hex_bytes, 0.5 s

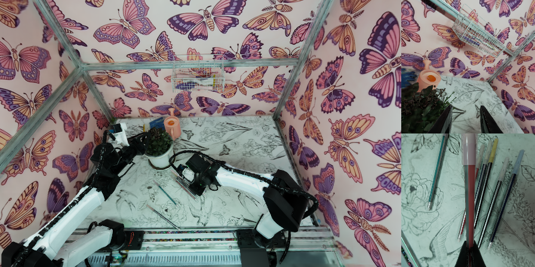R -49 774 322, -39 91 13, 47 8 88, 6. L -242 549 456, 46 4 89, 76 -54 -37, 33. Camera 864, -2 77 64, 100 2 0

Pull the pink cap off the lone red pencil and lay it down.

8C08ED71F876A9B923FFF57A9DE8866526FA80BA96
